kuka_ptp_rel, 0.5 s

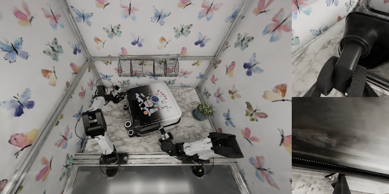R joints 83 80 18 24 61 19, 177 -64 104, 92 26 -30, 34 -90 25, 0. L joints 14 107 83 -29 50 46, 464 288 187, 55 -65 -52, -77 -64 -1, 60. Camera -116 65 897, 63 0 -78, -1 -100 0

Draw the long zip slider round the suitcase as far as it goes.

R: PTP_REL {A1 -12.40, A2 -2.99, A3 -4.81, A4 8.97, A5 -8.58, A6 -8.88}
L: PTP_REL {A1 -0.51, A2 -11.61, A3 -12.10, A4 4.32, A5 -9.47, A6 -8.60}
L: GRIP(23.7)
